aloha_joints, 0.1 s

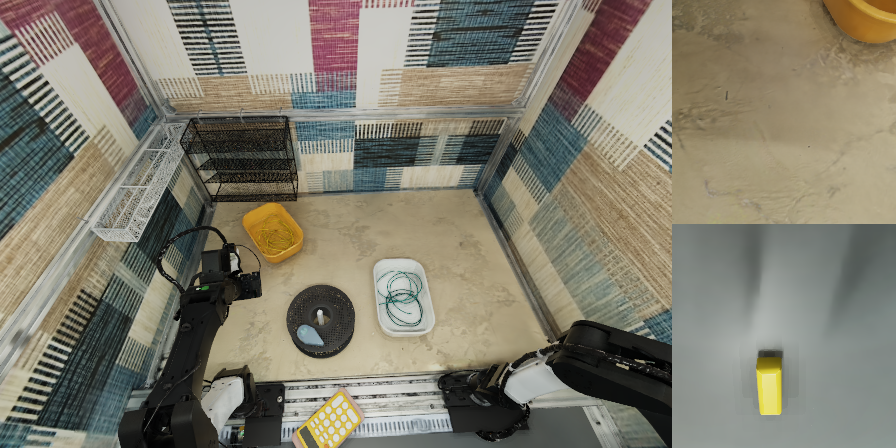R joints -137 92 59 -61 8 -60, -202 -456 74, -7 15 -99, -98 -22 4, 35. L joints 5 58 42 -39 0 0, 270 332 139, 55 6 -83, 10 -100 -1, 92. Camera -117 59 869, 63 -1 -78, -4 -100 -2
[0.095, 1.014, 0.730, -0.684, 0.003, 0.004, 1.00, -2.388, 1.607, 1.028, -1.059, 0.148, -1.046, 0.38]

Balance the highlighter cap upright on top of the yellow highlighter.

[0.095, 1.014, 0.730, -0.684, 0.003, 0.004, 1.00, -2.393, 1.613, 1.039, -1.112, 0.164, -1.058, 0.39]
